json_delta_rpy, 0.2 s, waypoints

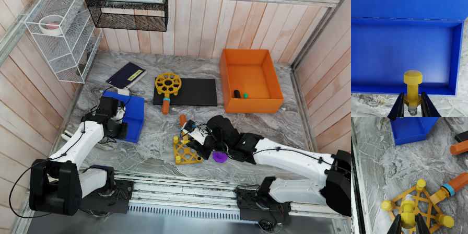R 167 -7 131, 27 70 -66, 93 -37 -1, 19. L 225 289 65, 36 -4 -93, -10 -100 0, 18. Camera -186 33 894, 52 3 -85, 7 -100 1

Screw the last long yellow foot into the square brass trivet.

{"right": {"position": {"x": 10.5, "y": 31.4, "z": -5.2}, "rotation": {"roll": 0.5, "pitch": -0.3, "yaw": 0.3}, "grip": 0.06}, "left": {"position": {"x": -12.3, "y": 45.2, "z": 25.8}, "rotation": {"roll": -0.1, "pitch": -6.0, "yaw": 4.3}, "grip": 0.15}}
